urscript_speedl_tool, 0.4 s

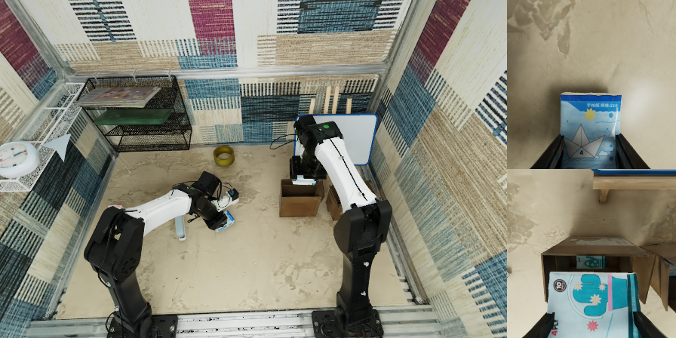R 150 700 510, -3 99 17, 100 4 -1, 64. L -144 859 443, 29 94 16, 56 -3 -82, 42. Camera 901, -2 79 62, 100 3 0

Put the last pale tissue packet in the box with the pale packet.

speedl(in_tool([0.003, -0.001, 0.000, 0.00, 0.00, 0.00]), a=5) # right
rq_move(192) # right
speedl(in_tool([0.012, 0.022, 0.092, -0.05, 0.01, 0.14]), a=5) # left
rq_move(255) # left
